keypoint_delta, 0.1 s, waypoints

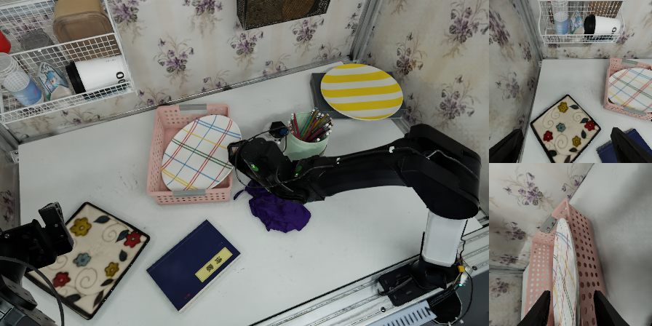R -15 670 491, -48 45 75, 64 77 -5, 44. L -329 448 203, -30 51 81, 93 -1 36, 88. Camera 779, 0 83 56, 100 0 0

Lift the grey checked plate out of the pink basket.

R496504503498503496491497498 L501500500500501499500501499
